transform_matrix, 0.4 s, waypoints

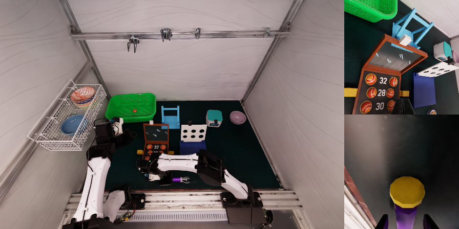R 107 73 27, -1 -27 -96, 100 -1 0, 41. L 275 257 241, 69 -44 -57, 2 -78 63, 0. Camera -129 57 874, 65 0 -76, -1 -100 -1
right matrix: 0.005 1.000 -0.005 0.107 0.964 -0.007 -0.268 0.073 -0.268 -0.004 -0.964 0.027; gripper: 0.041
left matrix: 0.721 0.024 0.692 0.275 0.448 -0.778 -0.441 0.257 0.528 0.628 -0.572 0.241; gripper: 0.000

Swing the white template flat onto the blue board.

right matrix: 0.296 0.954 0.057 0.145 0.949 -0.286 -0.134 0.055 -0.111 0.094 -0.989 0.081; gripper: 0.042
left matrix: 0.721 0.024 0.692 0.275 0.452 -0.773 -0.444 0.257 0.524 0.634 -0.569 0.241
